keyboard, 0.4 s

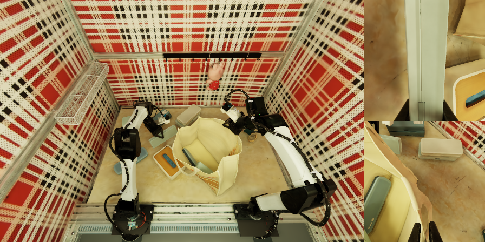R 221 592 465, -48 72 50, 66 -8 75, 9. L -138 789 527, 45 88 -15, 53 -40 -75, 26. Camera 886, 0 77 63, 100 1 0

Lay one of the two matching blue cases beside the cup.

R> x9 L> a2 f15 w1 k2 x26
